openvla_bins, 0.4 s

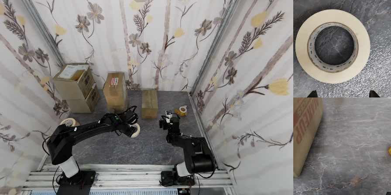R 159 173 932, -10 -34 94, 99 -13 6, 95. L -120 237 835, 17 44 88, 84 40 -36, 54. Camera 883, 3 -67 -75

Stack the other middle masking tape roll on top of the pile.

128 128 128 128 128 128 255 143 131 129 128 129 128 148
